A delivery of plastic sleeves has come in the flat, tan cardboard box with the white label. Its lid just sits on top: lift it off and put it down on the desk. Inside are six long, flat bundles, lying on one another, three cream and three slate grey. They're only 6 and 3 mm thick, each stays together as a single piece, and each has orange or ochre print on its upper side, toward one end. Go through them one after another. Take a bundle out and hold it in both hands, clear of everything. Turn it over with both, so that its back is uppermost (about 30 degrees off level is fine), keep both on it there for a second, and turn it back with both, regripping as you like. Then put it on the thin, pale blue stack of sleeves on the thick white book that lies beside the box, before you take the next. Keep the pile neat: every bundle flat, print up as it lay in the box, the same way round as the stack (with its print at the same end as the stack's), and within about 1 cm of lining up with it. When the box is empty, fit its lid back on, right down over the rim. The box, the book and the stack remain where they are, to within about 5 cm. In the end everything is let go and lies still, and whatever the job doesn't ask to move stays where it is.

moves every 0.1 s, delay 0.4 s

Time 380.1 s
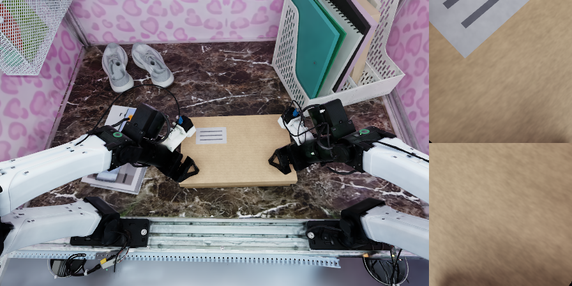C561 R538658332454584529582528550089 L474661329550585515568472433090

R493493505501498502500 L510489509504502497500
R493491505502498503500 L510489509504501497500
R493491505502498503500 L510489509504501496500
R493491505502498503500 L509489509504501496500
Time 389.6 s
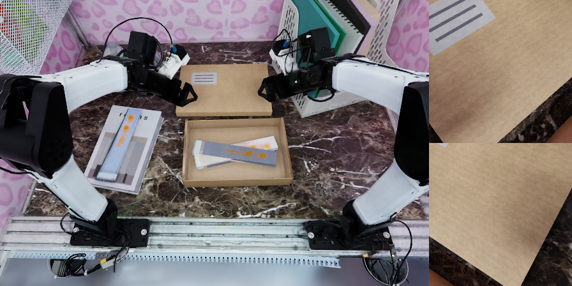C561 R534643377456578545585520549090 L473648379552579532571482432090

R509501466506480495500 L528479462504533500500
R511502471507479496500 L528482462504533500500
R512503473507479496500 L528486461505532500478
R511502473508479497500 L527487461505532499478
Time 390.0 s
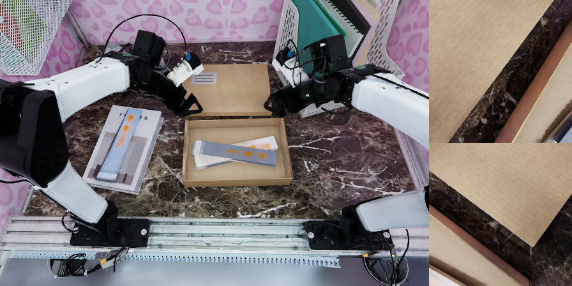C561 R535638364454577544579513560090 L479644369555581520552486416090

R509501472508478497500 L527486461506532498488
R509501472508478498500 L527485463506532497500
R509501472508477498500 L527486463506532497500
R508502471508477498500 L527486463506531497500
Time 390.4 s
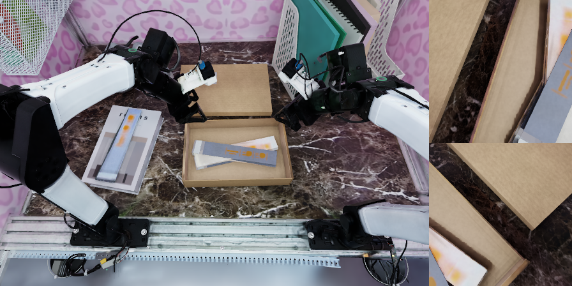C561 R541636354450575543566501575089 L486640356557582506522491403069

R502504477504482499500 L520488473504523497500
R497506483501487500500 L513490483502515497500
R494508489498492501500 L507492491500508497500
R495508492496495502500 L506492494499505497500
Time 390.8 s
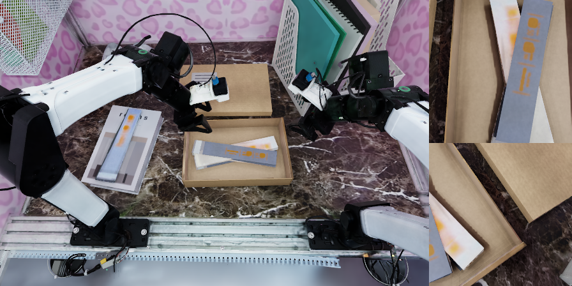C561 R546634348447573543554490584090 L491638347557582496497497400069

R495507493496496502500 L507492495499504496500
R495507494496497502500 L507492496499504496500
R496507495496498502500 L506493497499503497500
R497506497496499501500 L504496498499502498500
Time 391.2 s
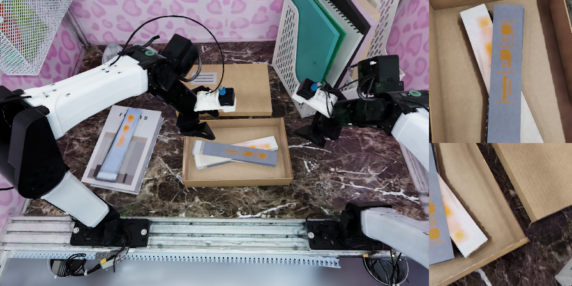C561 R547633345444572541544484588089 L494638342555583491484500401069

R499504498 L503499498
R499501500 L501502498
L501502499
L501503500
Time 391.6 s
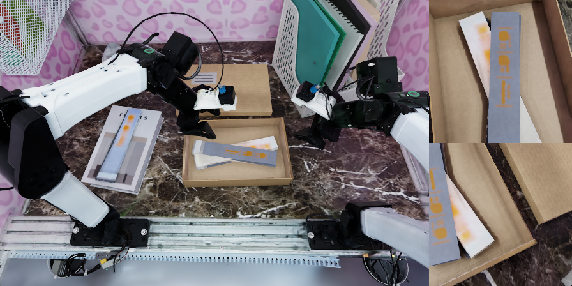C561 R546635343442572538542486590089 L495635342557581490482501402069

L501503500
L500503500
L500503501
L500502501
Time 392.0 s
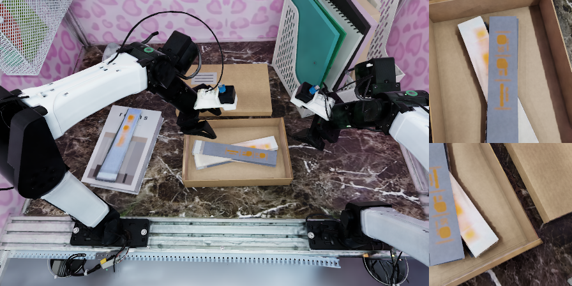C561 R546635343442573537542488590089 L495635341558581489481500402069

L500502501
L500502501
L500502501
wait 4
L502515501502500497492
L505529501504500495492
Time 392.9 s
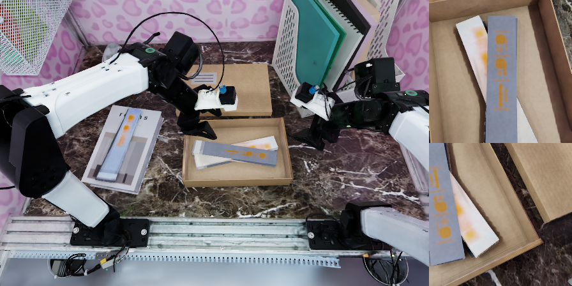C561 R546635343442573537542488590089 L495635341558581488481500402069

L506538499505500493500
L509539501507500491500
L513535506510501489500
L514529508510500488500
L513528508506500492500
L511525507503500495500
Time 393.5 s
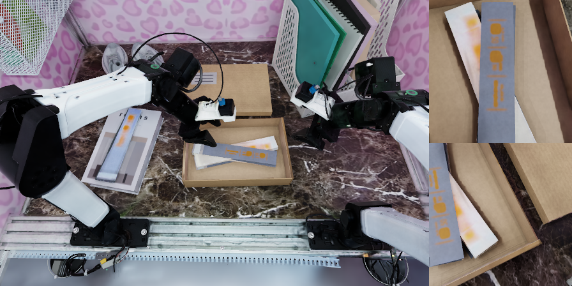C561 R546635343442573537542488590089 L495646340558580488481500402061

L509522505500500497500
L505517501
L502515499498500499500
L501514498497500500500
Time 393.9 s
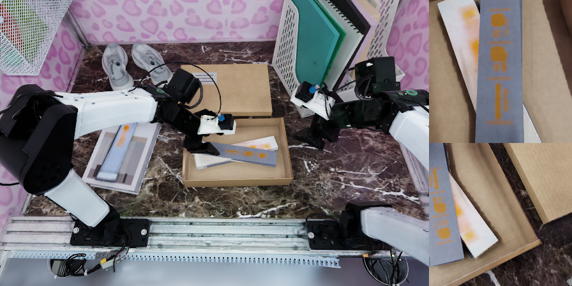C561 R546635343442573537542488590089 L497658341563577493480507402061

L501514497496500501500
L500513497496500501500
L501509498
L502507499498500500500
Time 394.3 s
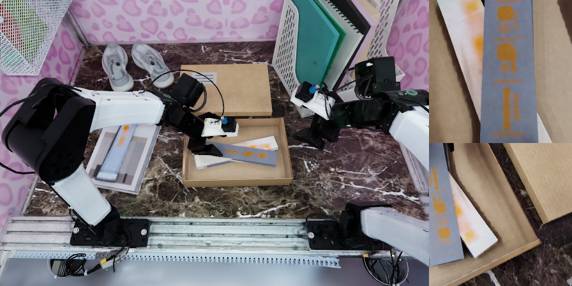C561 R546635343442573537542488590089 L498662342563577492480506402061

L502507499498500500500
L502507500
L502504500
L501503501
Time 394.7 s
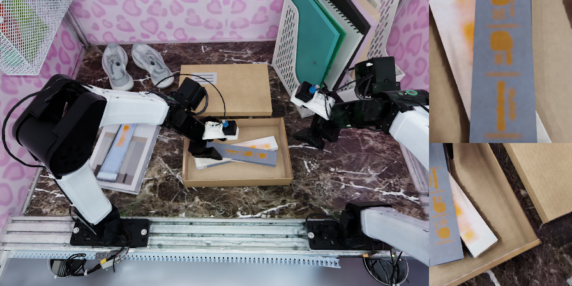C561 R546635343442573537542488590089 L498667341561578489480502402061

L501503501
L501503501
L501503501
L500503501
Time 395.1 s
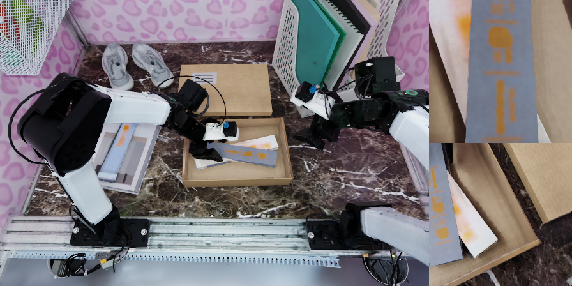C561 R546635343442573537542488590089 L498668340561578487480500402061

L500502501
L500502501
L499502501
L499502500
L499502500
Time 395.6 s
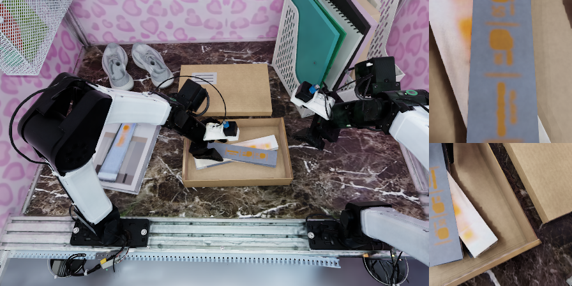C561 R546635343442573537542488590089 L499668341562578487480500402061

L499502500
L498502500
L498502500
L498502500499500501495
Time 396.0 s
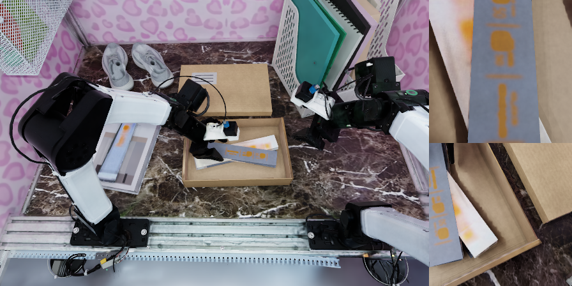C561 R546635343442573537542488590089 L499668341562577488480500402061

L498502500499500501495
L498502500499500501492
L498502500500500501492
L498502501500500501492
L498502502501500501492
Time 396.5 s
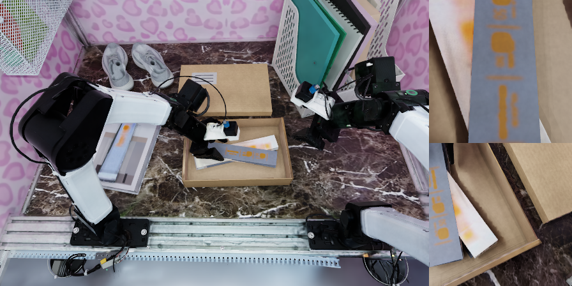C561 R546635343442573537542488590089 L499668341562577487480500402057

L499501502501500501492
L500501502501500501492
L500501502501500501492
L499501502501500501495
